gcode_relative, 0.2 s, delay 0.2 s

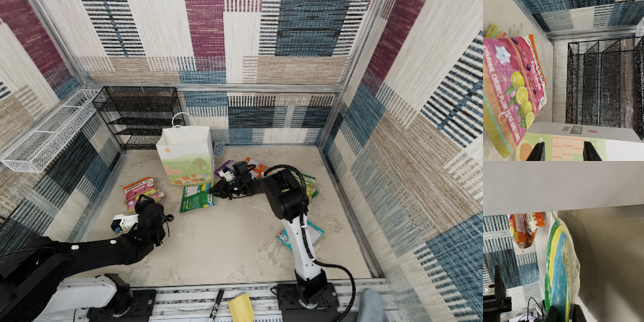R 404 43 44, 3 92 -38, -4 -38 -93, 11. L 309 285 143, 84 52 -18, 20 0 98, 29. Camera -109 -69 807, 68 -3 -73, -4 -100 1

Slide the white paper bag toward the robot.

T1 G91 G1 X-7.1 Y-6.2 Z31.6 A-0.3 B-0.5 C0.5 S8.3
T2 G91 G1 X0.0 Y0.0 Z0.0 A0.0 B0.0 C0.0 S30.5
